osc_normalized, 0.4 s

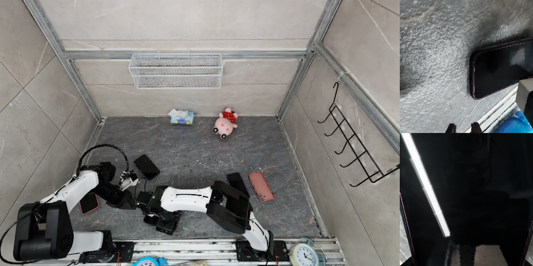R 110 55 23, -2 -7 -100, 96 -30 0, 74. L 156 227 67, -18 -52 -83, -26 -79 55, 14. Camera -117 -57 888, 64 -1 -77, -1 -100 0

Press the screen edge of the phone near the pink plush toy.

[-0.002, 0.001, -0.003, -0.003, 0.007, 0.000, -0.32, 0.000, 0.000, 0.000, 0.000, 0.000, 0.000, 0.71]
